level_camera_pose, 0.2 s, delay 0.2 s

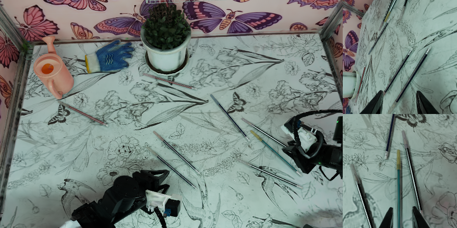R 335 811 265, -39 81 44, 74 -1 68, 26. L -27 806 170, 68 52 52, 1 70 -71, 43. Camera 893, -1 91 42, 100 1 0
R584703316461581544574499568026 L493702293568552552501570429043

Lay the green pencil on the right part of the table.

R583701315460582542573501568027 L493702292568552552501570429044
